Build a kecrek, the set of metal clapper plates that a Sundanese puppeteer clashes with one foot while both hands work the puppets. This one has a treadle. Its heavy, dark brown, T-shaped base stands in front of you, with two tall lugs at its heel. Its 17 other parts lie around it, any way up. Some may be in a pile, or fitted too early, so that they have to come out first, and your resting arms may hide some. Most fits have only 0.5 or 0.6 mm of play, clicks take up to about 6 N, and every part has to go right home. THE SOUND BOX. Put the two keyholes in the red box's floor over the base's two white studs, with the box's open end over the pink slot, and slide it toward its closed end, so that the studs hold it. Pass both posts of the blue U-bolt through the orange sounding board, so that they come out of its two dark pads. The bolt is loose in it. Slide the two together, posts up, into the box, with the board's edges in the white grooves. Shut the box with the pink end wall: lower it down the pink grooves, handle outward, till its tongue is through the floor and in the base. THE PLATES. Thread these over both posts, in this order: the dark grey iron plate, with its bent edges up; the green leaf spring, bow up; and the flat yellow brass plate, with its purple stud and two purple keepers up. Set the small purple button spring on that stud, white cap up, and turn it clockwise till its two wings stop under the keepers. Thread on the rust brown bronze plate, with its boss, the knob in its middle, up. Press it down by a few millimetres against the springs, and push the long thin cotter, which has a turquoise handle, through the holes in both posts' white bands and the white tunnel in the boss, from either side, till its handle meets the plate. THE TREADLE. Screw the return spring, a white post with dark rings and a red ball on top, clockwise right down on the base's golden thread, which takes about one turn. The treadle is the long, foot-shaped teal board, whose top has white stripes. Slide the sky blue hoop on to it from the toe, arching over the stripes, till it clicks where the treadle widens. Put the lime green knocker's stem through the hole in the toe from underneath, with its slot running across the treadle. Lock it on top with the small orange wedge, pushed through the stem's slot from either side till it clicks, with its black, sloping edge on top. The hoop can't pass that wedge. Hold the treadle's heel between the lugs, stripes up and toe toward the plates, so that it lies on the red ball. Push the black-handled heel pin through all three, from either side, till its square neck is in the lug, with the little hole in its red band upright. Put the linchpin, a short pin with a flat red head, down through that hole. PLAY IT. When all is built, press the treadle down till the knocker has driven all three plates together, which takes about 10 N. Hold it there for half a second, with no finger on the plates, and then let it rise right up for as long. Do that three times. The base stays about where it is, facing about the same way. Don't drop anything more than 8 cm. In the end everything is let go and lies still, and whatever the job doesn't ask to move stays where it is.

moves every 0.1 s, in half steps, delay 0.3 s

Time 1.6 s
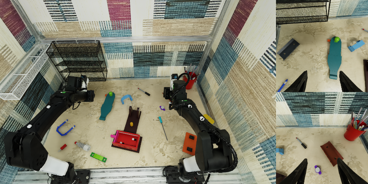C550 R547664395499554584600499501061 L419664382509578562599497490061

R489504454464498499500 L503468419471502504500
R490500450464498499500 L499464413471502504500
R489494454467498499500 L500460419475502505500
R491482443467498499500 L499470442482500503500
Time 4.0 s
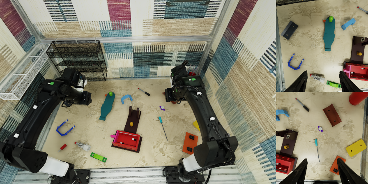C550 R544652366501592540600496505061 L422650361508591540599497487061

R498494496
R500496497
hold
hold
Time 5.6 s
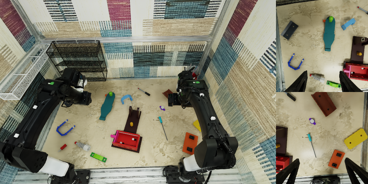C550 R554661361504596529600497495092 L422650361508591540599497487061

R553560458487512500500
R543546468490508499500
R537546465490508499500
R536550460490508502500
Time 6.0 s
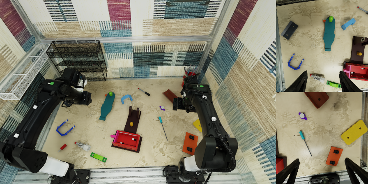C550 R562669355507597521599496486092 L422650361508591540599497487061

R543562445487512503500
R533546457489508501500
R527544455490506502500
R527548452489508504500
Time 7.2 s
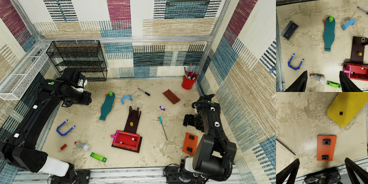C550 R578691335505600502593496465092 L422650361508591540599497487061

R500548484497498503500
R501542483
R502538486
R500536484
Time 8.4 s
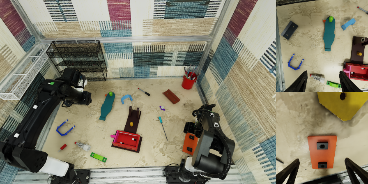C550 R580704331504600500592497461092 L422650361508591540599497487061

R494518479492498504500
R495514481493498502500
R497508487
R499502494
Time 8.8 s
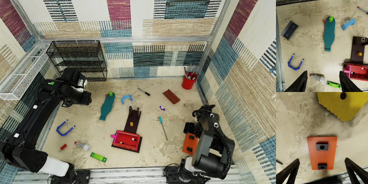C550 R580705330503600499592497461092 L422650361508591540599497487061

hold
hold
R498514499
R498528499
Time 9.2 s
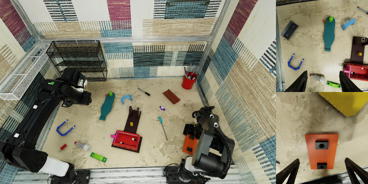C550 R579706328502600497592497461092 L422650361508591540599497487061

R498536499
R500530503
R504522508
R505518509
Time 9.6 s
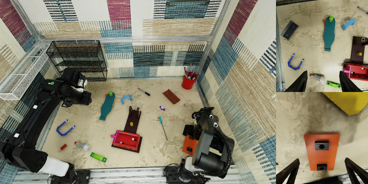C550 R579709328502600496592497462092 L422650361508591540599497487061

R504518508
R502520507
R501520506
R502518504
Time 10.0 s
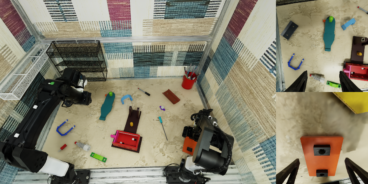C550 R579713327502600496592497462092 L422650361508591540599497487061

R502510504
R503506505
R502502504
R500502503
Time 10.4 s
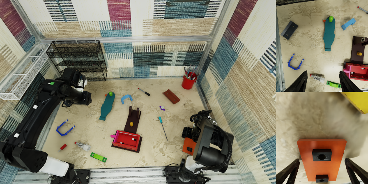C550 R579715327502600496592497462092 L422650361508591540599497487061

R499502502500500500460
R499502502500500500460
R500502500500500500460
R500502500500500500460
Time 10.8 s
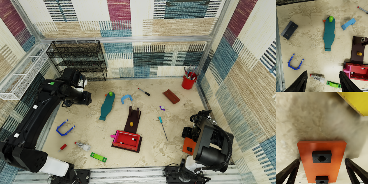C550 R579716328502600497592497462083 L422650361508591540599497487061

R500502500500500500460
hold
hold
hold
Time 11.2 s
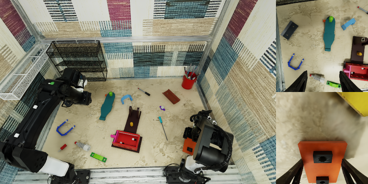C550 R579716328502600497592497462075 L422650361508591540599497487061

hold
R502480501 L475518502497488500470
R503458500 L451534503494474501470
R503452500 L446536502494472501485
R502454504 L435532503497466500500
R503464505 L433530502500462500500
R503474503 L442524498501466498500
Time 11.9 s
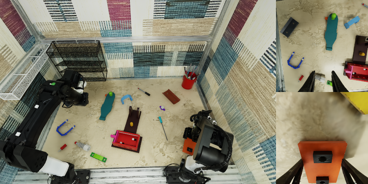C550 R579715327502600496592497462075 L419654360506593536600497492031

R502476504 L438524493503464500500
R504476508 L435522490504462498500
R505476509 L442516491506466499500
R505480509 L439520486504464501500
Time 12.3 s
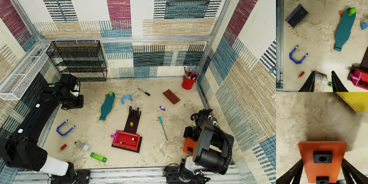C550 R578713327501600495592497462075 L409663360499595532600498509031

R503488505 L438524484504462501500
R500496500 L444518482504466501500
L440520478503464500500
L440524476504462501500
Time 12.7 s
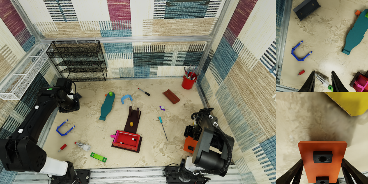C550 R579710328502600497592497462075 L402668358495595530597498523031

L447520476503466503500
L446522471503464503500
L443524468503462503500
L448520469503466503500
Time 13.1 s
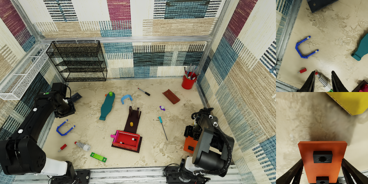C550 R579710328502600497592497462075 L392676353489596525591499542031

L447524464502464501500
L448526462503462503500
L454522464503466503500
L452526460502464504500
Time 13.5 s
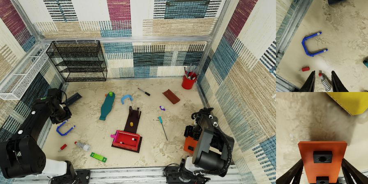C550 R579710328502600497592497462075 L384682348485597520582501557031

L452530460502464504500
L455530460502466504500
L462534474502472504500
L468534489503480505500
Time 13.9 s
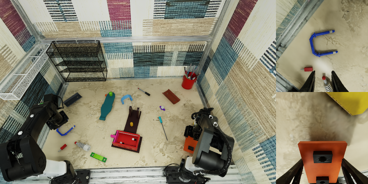C550 R579710328502600497592497462075 L379688343483597516573502568031

L471534497503486505500
L474532499502488504500
L479528501502492504500
L480522502503494503500
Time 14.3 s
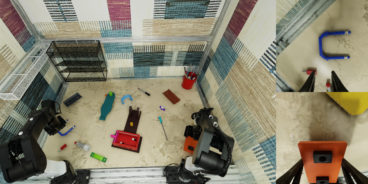C550 R579710328502600497592497462075 L373696337480597512563503578031

L483520502503494503500
L487512500
L490512499
L491512498
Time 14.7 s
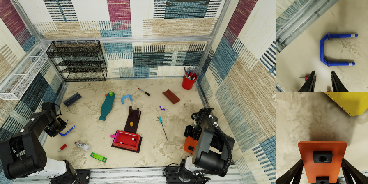C550 R579710328502600497592497462075 L371701338479597513560502580031

L490516497
L490518497
L491514495
L493506496
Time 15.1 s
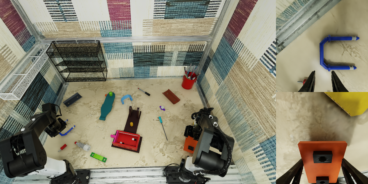C550 R579710328502600497592497462075 L370703338479597514560502580031

L494502495
L494500495
L495500493
L496500492
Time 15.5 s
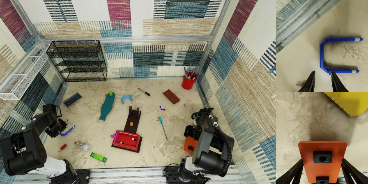C550 R579710328502600497592497462075 L370705339479597514559502581031

L496500492
L498500493
L499500494
L501500496
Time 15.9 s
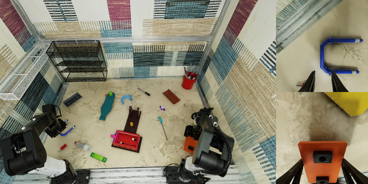C550 R579710328502600497592497462075 L369705339478597514559501581031

hold
hold
hold
hold
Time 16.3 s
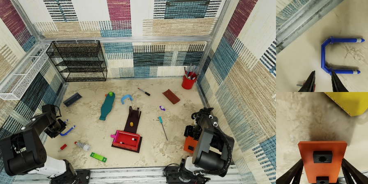C550 R579710328502600497592497462075 L369705338478597513558502581031

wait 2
L495514503
L493524505
L489530507
L489526507
L489520509
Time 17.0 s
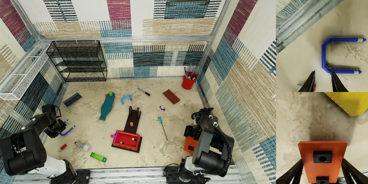C550 R579710328502600497592497462075 L369706338479597512559503581031

L491516511
L492518509
L492520506
L492520506
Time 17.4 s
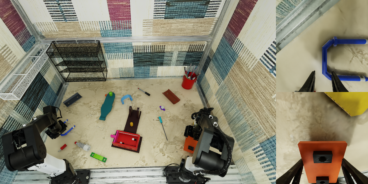C550 R579710328502600497592497462075 L368710338479597511559504581031

L495516506
L496508507
L498504506
L496502505
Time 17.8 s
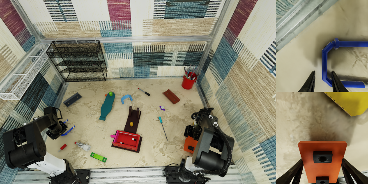C550 R579710328502600497592497462075 L367713338479597511559504581031

L497504503
L497504503502500501469
L500504503502500501469
L502502501500502500490
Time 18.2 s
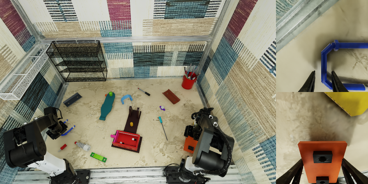C550 R579710328502600497592497462075 L367713339478597512559503581031

L500502500500500500492
L502502501500500500492
L502502501500500500492
hold
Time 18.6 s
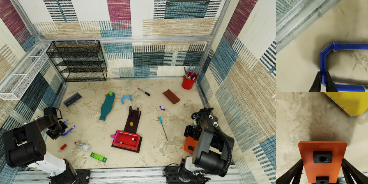C550 R579710328502600497592497462075 L367714339478597512559503581009

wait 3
R481486520509500505490 L503480500
R461474540518498510490 L503460500
R447462557527496515490 L506440499500502500492
R453470547521498515490 L503438503
R446472543519498518490 L523432519510508498492
R437470544518498523490 L544436532512514495492
R425462549521496525490 L563436537513518490492
R441466539518498523490 L550444534513512490492
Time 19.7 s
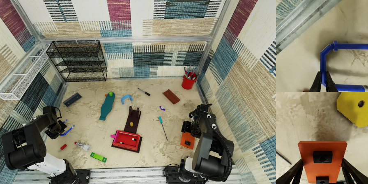C550 R574705335499600508593504465075 L367711338479597510559504581010

R436468536514498524490 L557454535516512487492
R429470535511496527490 L569462536517514486492
R415464539513492531490 L582464542518518484492
R432472529509496526490 L567466538519514487492
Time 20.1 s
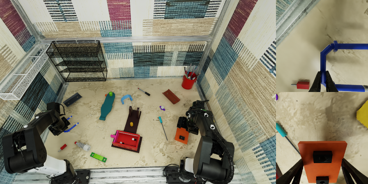C550 R565700342489598518594516468075 L375705342483597516567500574010

R428474524505496528490 L567466532518512484492
R421472523503494531490 L572464532520514483492
R407466527502490535490 L586464535521516481492
R427476519500492528490 L572468529518514484492
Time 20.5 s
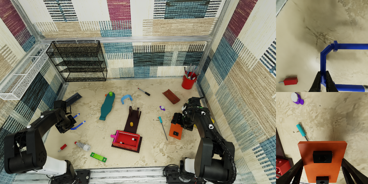C550 R555695347478595522592528473075 L386704346490597520574494567010

R424480513496492530490 L573470522515514482492
R417482509492492532490 L577470517514514480492
R403474510491488536490 L591468516515518479492
R423480508493492530490 L575470513514514480492
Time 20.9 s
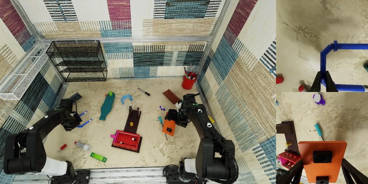C550 R545690350467591524590539478075 L396703349497597526579486559009

R422476503491492529490 L575468510514514480492
R418472499490490531490 L579466506514514477492
R405464499489486535490 L591464503514518477492
R426474498490490531490 L576466503512516479492
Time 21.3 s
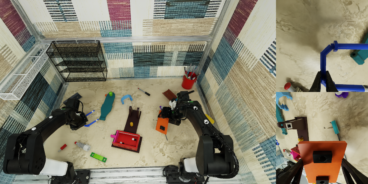C550 R533687352453586519585550482075 L408702351507596528584479550009

R427472491488490529490 L575466500511516478492
R422468487487488531490 L580466494509516476492
R408458486487484534490 L593464489509520474492
R427466488490486528490 L577464492509516476492
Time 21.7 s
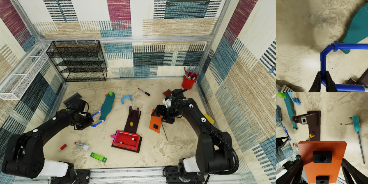C550 R522682351442580514579560485075 L419700350516594529587472541009

R429464485488486527490 L574462489509516476492
R426462480487486528490 L578460484508516475492
R414454472484482531490 L590458476506520474492
R431464476488486527490 L575462482506516477492
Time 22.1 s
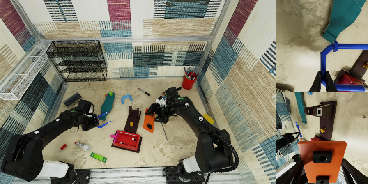C550 R512677349433574507573567487075 L429700348525593528588466533009

R430482484489488522490 L572462476505516475492
R427498488490490518490 L574460471503518474492
R419506487490490518490 L582456464503522471492
R435508490491492514490 L573458472503518474492
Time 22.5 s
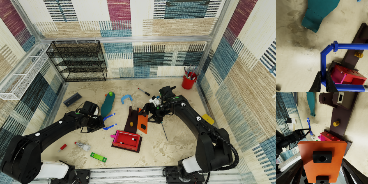C550 R501671345425566499566574489075 L441698344535590525588459523009

R451516496493496512490 L560460475502514476492
R463524498494498508490 L552462475502512478492
R465530495492498506490 L549462476502512478492
R468530494493498505490 L545462477503512481492
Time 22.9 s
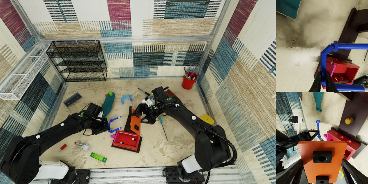C550 R492670344422562494563577491075 L449696340543588521587453515009

R474528497495498503490 L538462482503510481492
R478526498 L533462486504508483492
R481526497 L531462487504506483492
R483528496 L531464487503506484492
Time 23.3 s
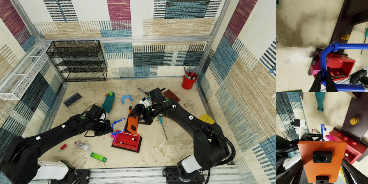C550 R487672343420560493561579490075 L455695336549586517586449510009

R483530496 L531466487503508484492
R483530496 L530466489503508484492
R487528497 L525466492503506484492
R490526497 L519468495502504486492
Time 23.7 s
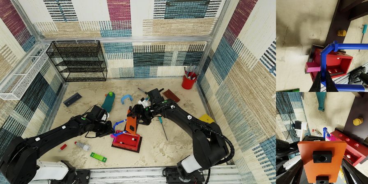C550 R485672343420559493560580490075 L458695334551585515585448508009

R493524496 L518468497503502487492
R493524496 L517468498503502487492
R494526495 L517468498503502487492
R494526495 L516468500503502487492
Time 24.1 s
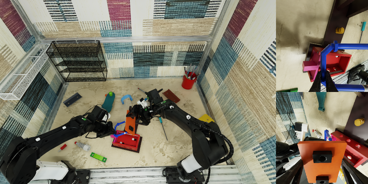C550 R484673344420559494560580490075 L459694333552584514584446507009

R494522495 L513472500503502490492
R495510496 L512478502504502493492
L507486504
L506490505
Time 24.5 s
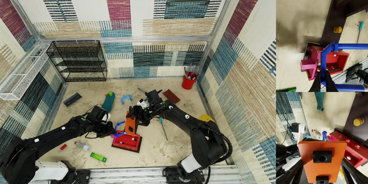C550 R484675343420560492560579489075 L460693332555583513583444506009

L503490505
L503492505
L502496504
hold
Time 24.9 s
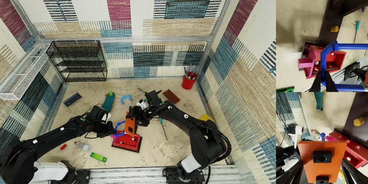C550 R483676343420560492560579489075 L461691332557581513581442506009

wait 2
R497502497499498502490
R494506495499496504490
R490508494
R485510496
R483508499
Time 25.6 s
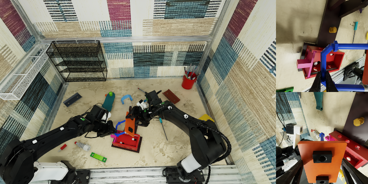C550 R483676343420560492560579489075 L462690332557581514581442505009

R483506502
R485508503
R485508503
R485510503
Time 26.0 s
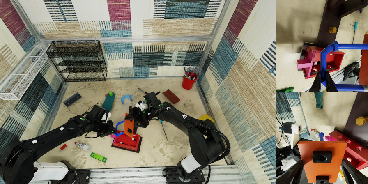C550 R482678342420559491560580490075 L462690333557581514581442505009

R483510502
R474514499
R469518497
R463522498
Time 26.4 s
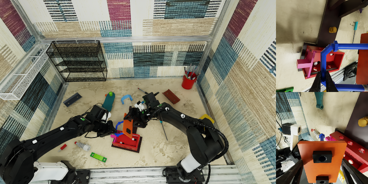C550 R480679342419558491559580489075 L462690332557581514581442505009

R462522499
R463520501
R469518500
R473514501
